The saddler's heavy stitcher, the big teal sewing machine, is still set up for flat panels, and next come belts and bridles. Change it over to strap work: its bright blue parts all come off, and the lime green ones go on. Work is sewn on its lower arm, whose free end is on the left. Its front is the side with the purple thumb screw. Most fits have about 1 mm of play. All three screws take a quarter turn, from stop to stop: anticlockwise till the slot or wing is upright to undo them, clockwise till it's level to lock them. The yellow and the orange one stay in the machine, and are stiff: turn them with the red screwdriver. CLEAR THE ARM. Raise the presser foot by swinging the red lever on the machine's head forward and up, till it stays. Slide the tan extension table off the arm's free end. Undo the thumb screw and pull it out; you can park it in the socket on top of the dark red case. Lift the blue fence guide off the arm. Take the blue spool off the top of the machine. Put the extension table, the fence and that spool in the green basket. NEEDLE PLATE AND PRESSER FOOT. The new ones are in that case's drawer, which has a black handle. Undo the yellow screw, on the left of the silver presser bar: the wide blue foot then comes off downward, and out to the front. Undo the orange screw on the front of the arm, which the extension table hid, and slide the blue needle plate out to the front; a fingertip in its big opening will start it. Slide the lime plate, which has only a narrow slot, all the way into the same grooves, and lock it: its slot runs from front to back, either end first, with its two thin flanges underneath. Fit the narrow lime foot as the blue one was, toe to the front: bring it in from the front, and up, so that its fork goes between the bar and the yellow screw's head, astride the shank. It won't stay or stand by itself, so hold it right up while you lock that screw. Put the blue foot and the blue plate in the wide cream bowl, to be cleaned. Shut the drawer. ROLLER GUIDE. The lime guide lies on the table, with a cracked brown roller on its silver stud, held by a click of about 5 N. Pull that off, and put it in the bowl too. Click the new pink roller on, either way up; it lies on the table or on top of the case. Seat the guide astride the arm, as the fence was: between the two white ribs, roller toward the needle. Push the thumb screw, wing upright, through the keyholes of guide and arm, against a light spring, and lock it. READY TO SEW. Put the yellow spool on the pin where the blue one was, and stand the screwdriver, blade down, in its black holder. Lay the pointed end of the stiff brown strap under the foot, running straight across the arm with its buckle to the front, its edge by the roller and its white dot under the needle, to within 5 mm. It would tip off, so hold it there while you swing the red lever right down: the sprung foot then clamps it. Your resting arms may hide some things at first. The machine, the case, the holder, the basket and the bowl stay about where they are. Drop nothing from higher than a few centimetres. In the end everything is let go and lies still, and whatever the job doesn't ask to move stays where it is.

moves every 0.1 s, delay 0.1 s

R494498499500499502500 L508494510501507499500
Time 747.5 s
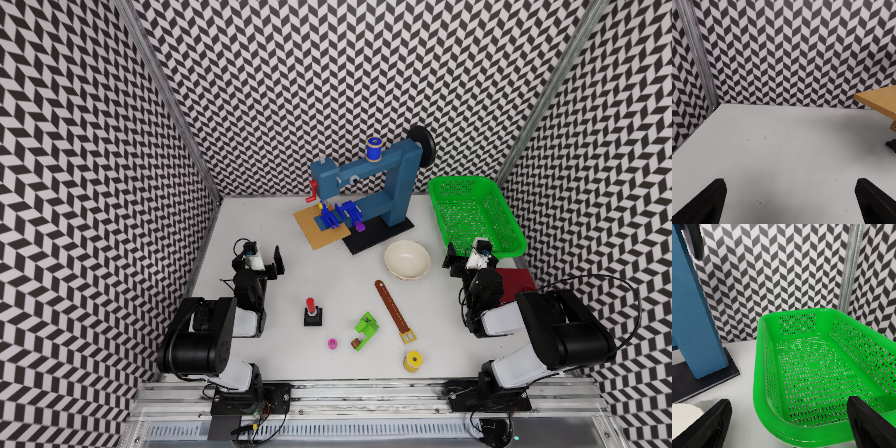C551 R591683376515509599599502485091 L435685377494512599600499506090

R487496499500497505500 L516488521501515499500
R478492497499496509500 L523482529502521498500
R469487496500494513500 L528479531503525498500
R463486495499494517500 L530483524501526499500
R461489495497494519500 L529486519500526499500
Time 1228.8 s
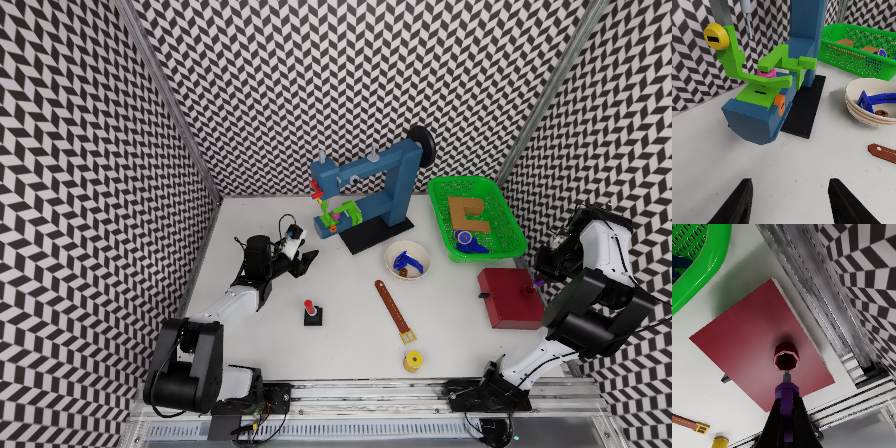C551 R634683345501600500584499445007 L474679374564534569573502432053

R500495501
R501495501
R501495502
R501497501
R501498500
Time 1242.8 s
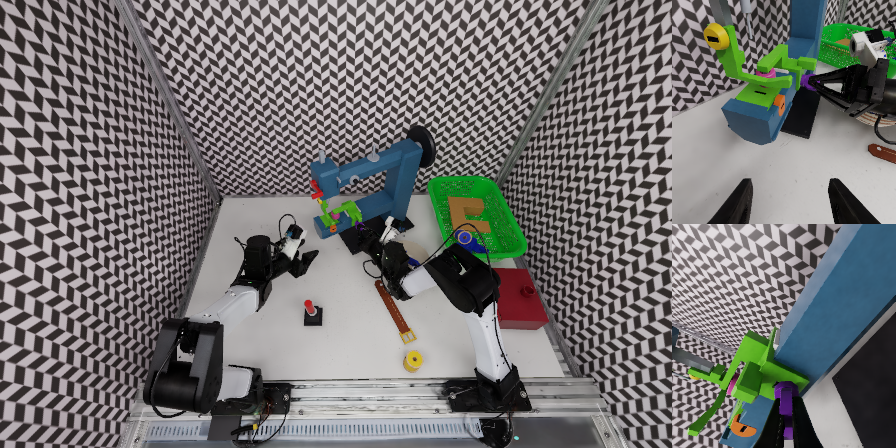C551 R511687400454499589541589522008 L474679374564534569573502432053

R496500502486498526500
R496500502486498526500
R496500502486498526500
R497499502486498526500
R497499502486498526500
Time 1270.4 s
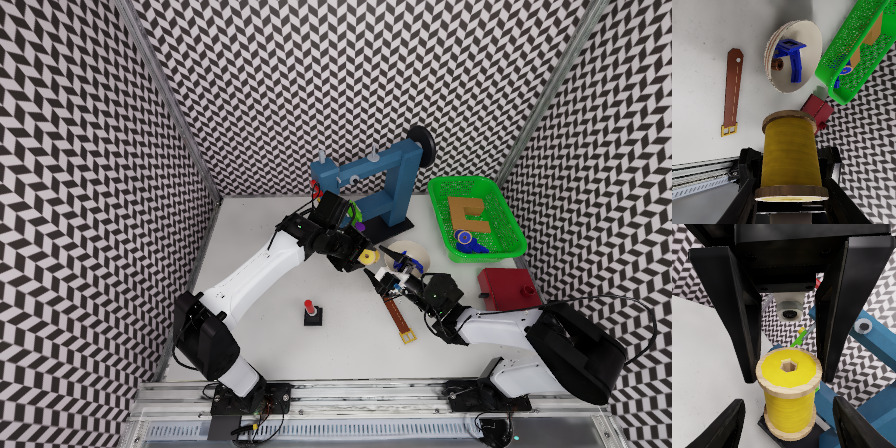C551 R516664353426495567554437556070 L514661351566573517557436552045

R494498504
R493499505
R492500505
R494500503
R496500502
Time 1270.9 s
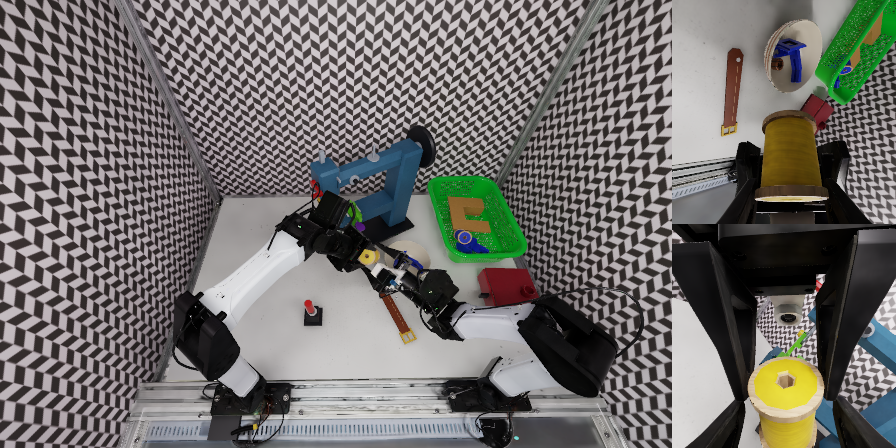C551 R514663356426495567555437555070 L514661351567573517557436552045

R498501501
hold
hold
hold
R499501499500500500460
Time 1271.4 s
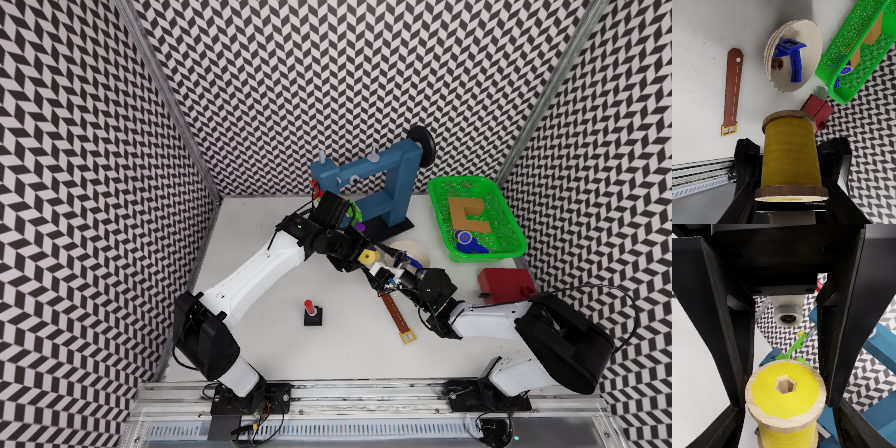C551 R513663356426495567555437555070 L514661351567573517557436552045

R500501500500500500460
R500501499500500500460
R500500499500500500462
R500500499500500500462
R500500499500500500462
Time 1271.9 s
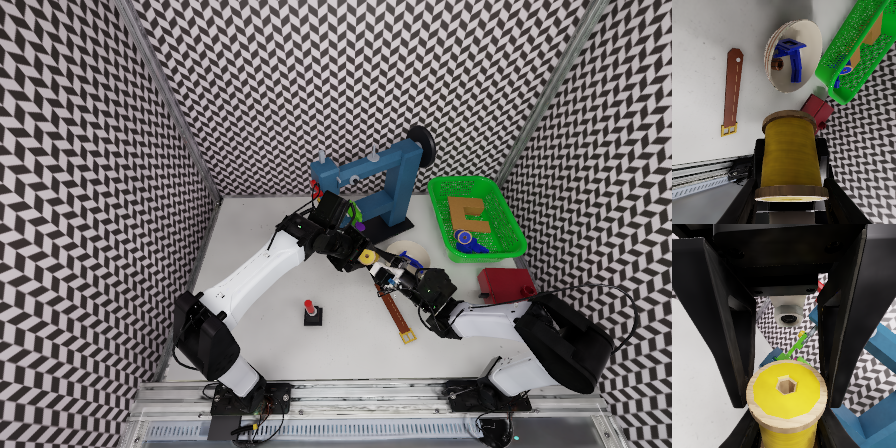C551 R513663356426495567555437556039 L514661351567573517557436552045

hold
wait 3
L500500500500500500518
L500500500500500500518
L500500500500500500517
hold
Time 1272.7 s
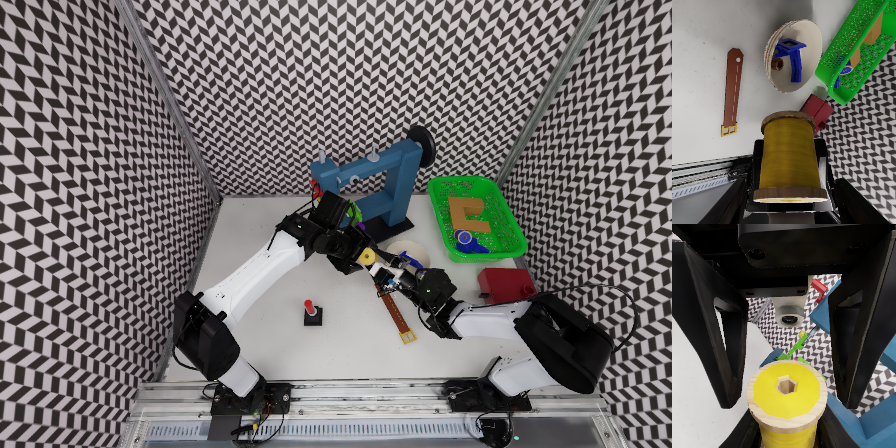C551 R513663356426495567554437556039 L514661351567573517557436552061

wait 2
L498493498
L496486497501500499500
L493482497
L491477497503500498500
L488472498504500497500
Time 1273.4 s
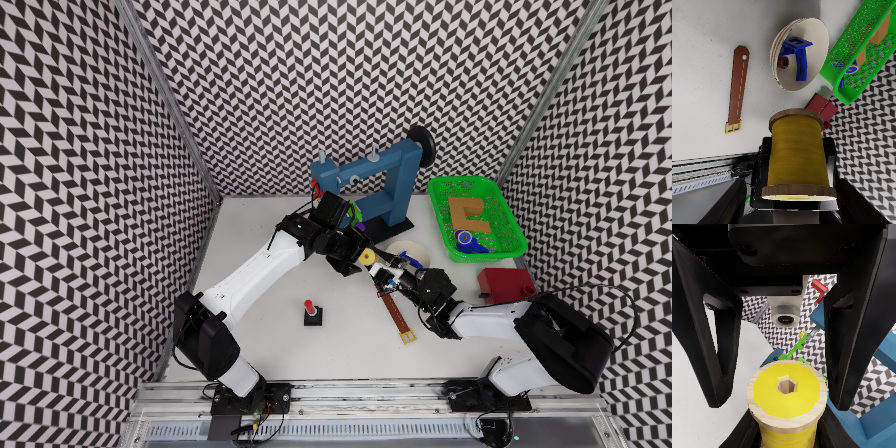C551 R513663356426495566554437556039 L513661350565574515558438553062

L486470497505501497500
L481462495505501497500
L477457493506501497500
L481464493505502497500
L488474493505502498500
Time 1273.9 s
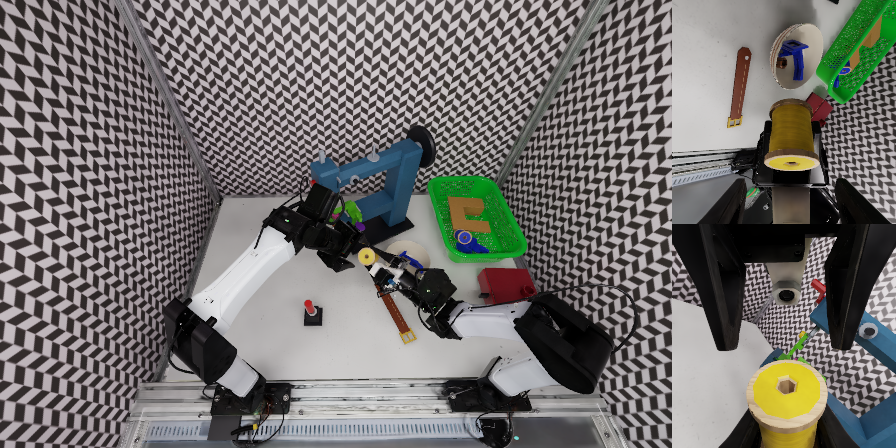C551 R513663356426495567554437556039 L507653350566573517556437554062

L494484494504502499500
L497487496503502499500
L498486497504502498500
L499485498505502498500
L499486499505501498500
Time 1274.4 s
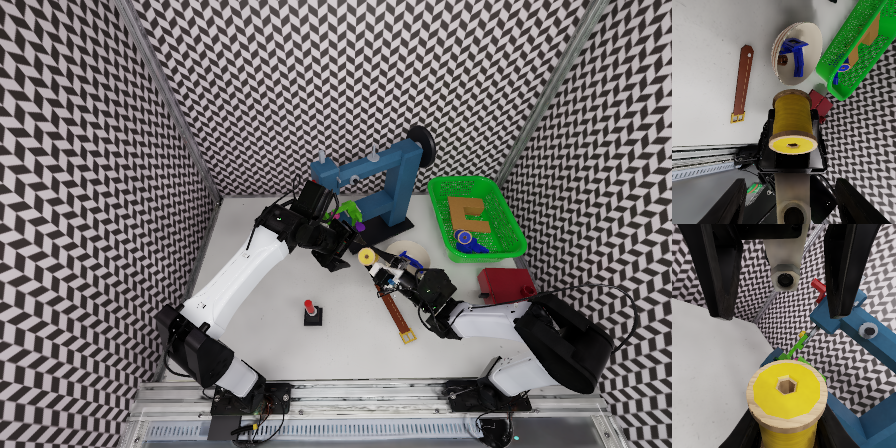C551 R513663356426495567554437556039 L506651348566573515557437553062

L499489500504500498500
L499493500
L500498501
hold
L501501502
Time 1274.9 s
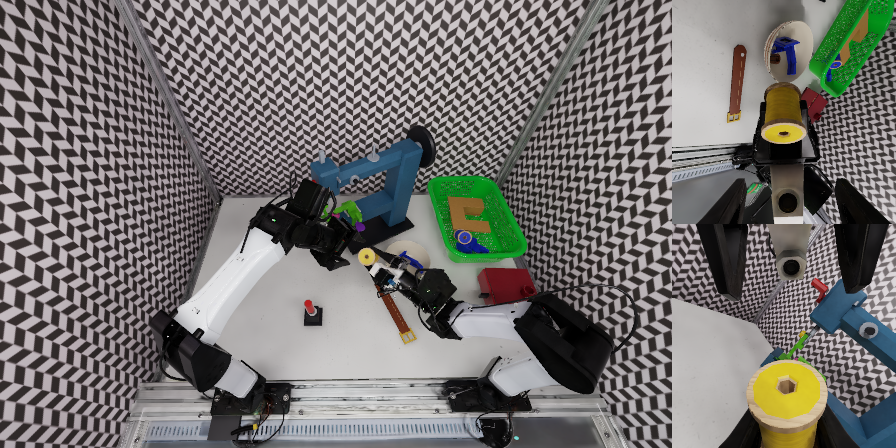C551 R513663356426495567554437556039 L506648348568572518556434551062

L501501502
L501501502
L501501502
L501501502
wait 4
L500502500
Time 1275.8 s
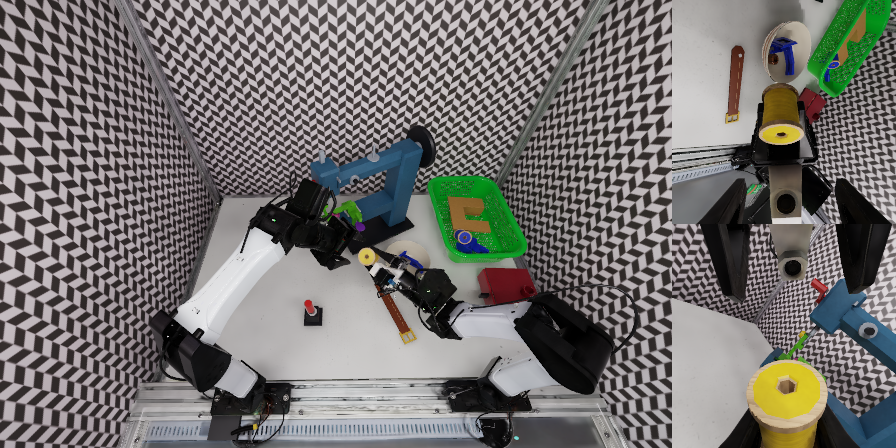C551 R513663356426495567554437556039 L506648348568571518556434550062

L500502500
L500502500
L499502500
hold
L495501503500500499500
L491500506502499497500
L484498511505498492500
L479496513508499488500
R502489510497502502490 L477489514511500485500
R505477519494504505490 L478483515513501483500
R506466527492505507490 L481482515514502483500
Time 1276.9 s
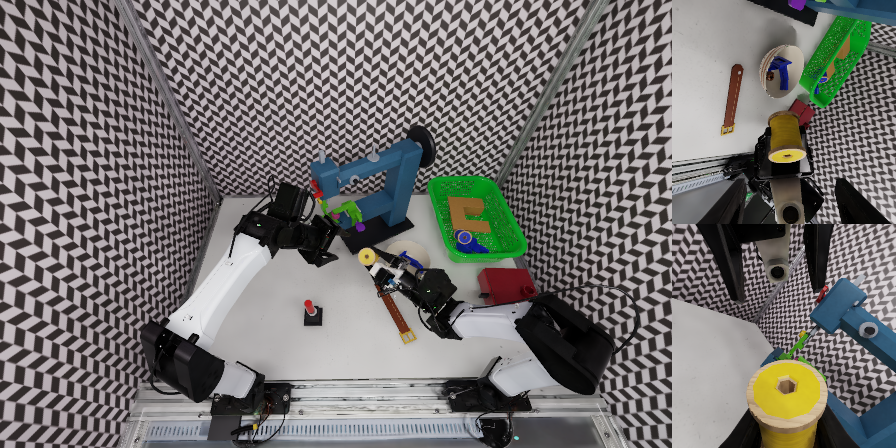C551 R514662357426495567555439557039 L495650355573563528544426551062

R506460532491506508490 L482483516515503483500
R504465532488505507490 L482483516515503483500
R503473530486504505490 L483482516515504483500
R501476531486504505490 L482480516516504483488
R500476532486505505490 L481479515517504483488
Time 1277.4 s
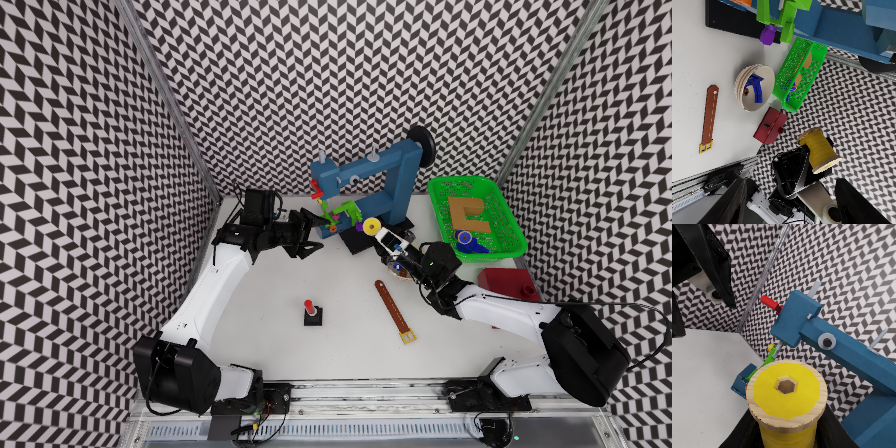C551 R516645369433493574566451556039 L485648364581545538527414544057

R499476532487505505490 L481479514517504483493
R498479536487505505490 L479478513517503483500
R498485539486505505490 L478477513517503483500
R497488540485505504490 L477477513517503483500
R498486538486505505490 L475476515517504483500
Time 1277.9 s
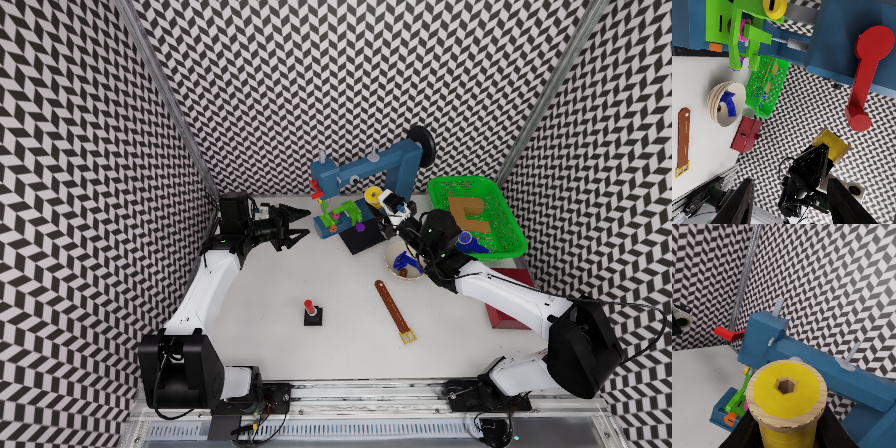C551 R516631381438494578574463556039 L474645372585523547509405531051

R499483537486506506490 L472476517517504484500
R500482537487506506490 L470479518516504485500
R501482537487506506490 L481483510512504489500
R502483537486506506490 L494484500509505494500
R503484536486506506490 L503485494507506498500
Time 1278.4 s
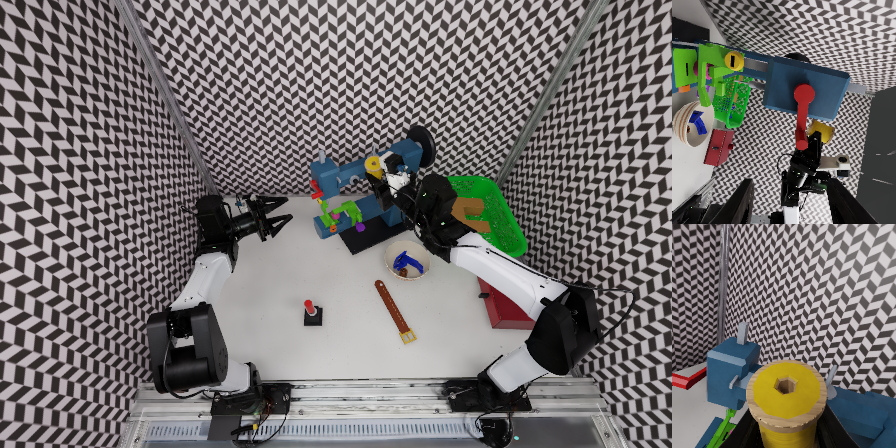C551 R517617394444497583581477554039 L462641380586502550492402518051

R503486538486506506490 L504490493505505499500
R502489540487506506490 L503494495503504500500
R502492541487505506490 L502496496503503500500
R501503529489504503490 L501498497
R501508527489503503490
